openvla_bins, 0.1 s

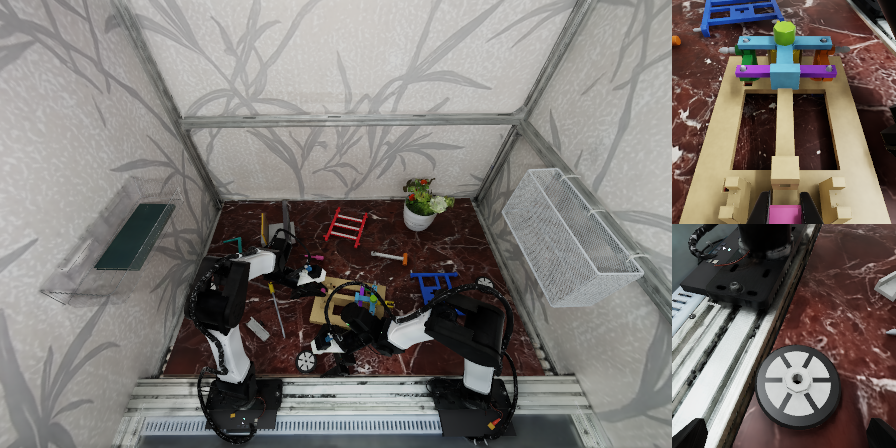R -45 386 793, -81 53 23, -30 -72 63, 93. L -44 216 881, 86 43 27, -18 76 -63, 16. Camera 888, -1 -64 -77

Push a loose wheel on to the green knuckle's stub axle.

125 130 129 129 128 128 255 128 128 128 128 128 128 24
